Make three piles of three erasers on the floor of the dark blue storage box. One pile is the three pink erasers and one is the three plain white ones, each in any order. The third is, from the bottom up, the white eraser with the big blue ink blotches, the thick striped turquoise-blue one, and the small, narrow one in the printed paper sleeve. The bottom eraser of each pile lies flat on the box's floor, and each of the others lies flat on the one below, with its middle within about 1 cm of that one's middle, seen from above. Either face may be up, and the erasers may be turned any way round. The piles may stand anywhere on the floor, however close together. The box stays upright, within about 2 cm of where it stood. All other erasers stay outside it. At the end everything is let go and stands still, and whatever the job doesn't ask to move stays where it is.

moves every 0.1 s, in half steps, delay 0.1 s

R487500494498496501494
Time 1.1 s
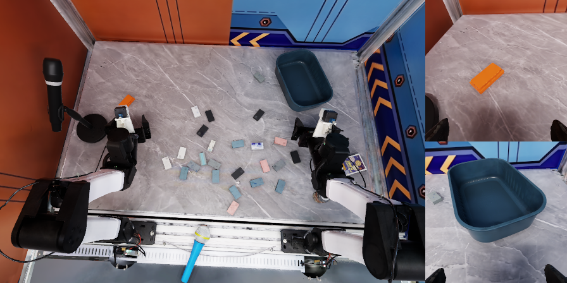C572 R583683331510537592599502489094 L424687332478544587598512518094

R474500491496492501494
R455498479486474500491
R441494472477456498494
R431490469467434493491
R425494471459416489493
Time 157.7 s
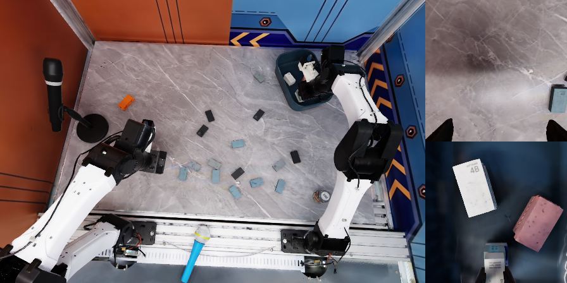C572 R583697365493593535597498526019 L449682294503598521599501484086

R502496499502500499514
R501494502
R501492502
R502490503
R501476502
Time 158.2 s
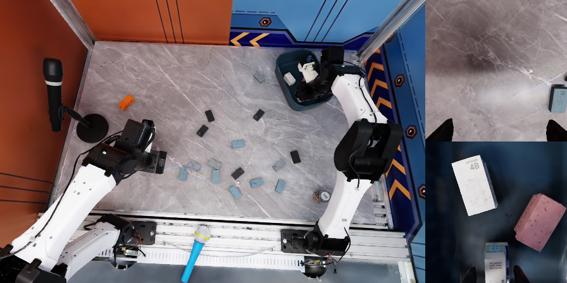C572 R583697365493594535597498526036 L449682294503598521599501484086

R501462502
R505420482
R510380465
R509350453
R509338448
R499378452500500500540
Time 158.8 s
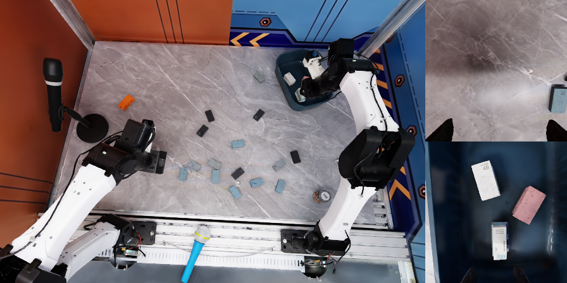C572 R582682361493593536597497526036 L449682294503598521599501484086

R493428454493500500540
R494478463488500501526
R499502474488502501506
R503504486493500500500
R502502492
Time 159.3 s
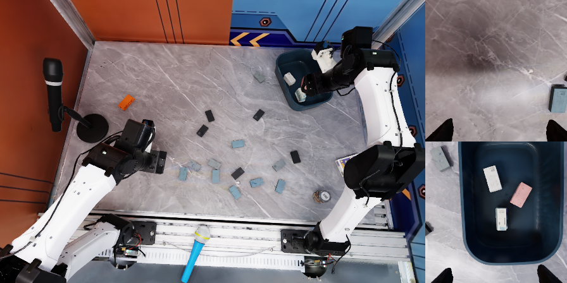C572 R582669355493593537597497526081 L449682294503598521599501484086

R503500493
R501500494
R502500496
hold
hold
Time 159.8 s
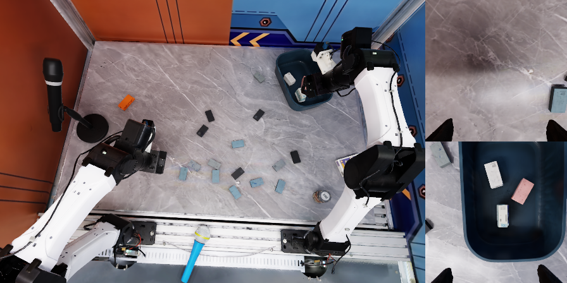C572 R582669354493593535597498526081 L449682294503598521599501484086

R502498503
R502496503
R502498503
hold
hold
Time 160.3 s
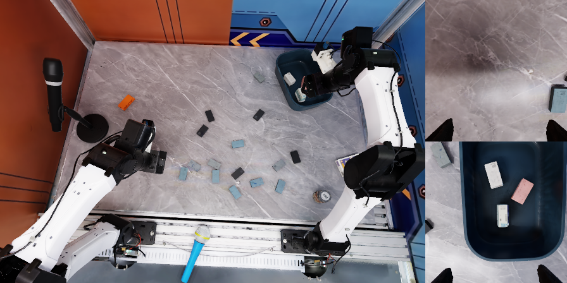C572 R582669354493593535597498526081 L449682294503598521599501484086

hold
hold
hold
hold
hold
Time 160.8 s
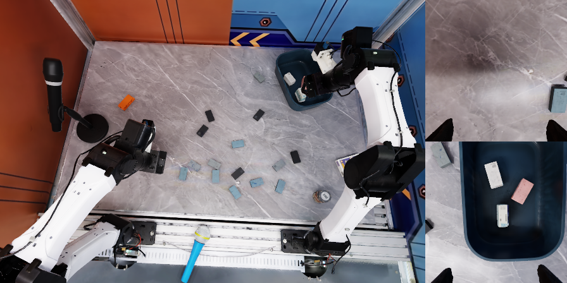C572 R582669354493593535597498526081 L449682294503598521599501484086

hold
hold
hold
hold
hold
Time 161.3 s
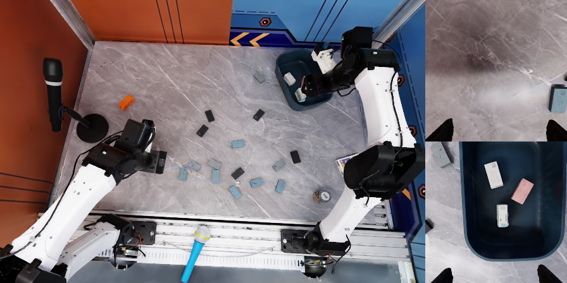C572 R582669354493593535597498526081 L449682294503598521599501484086

done
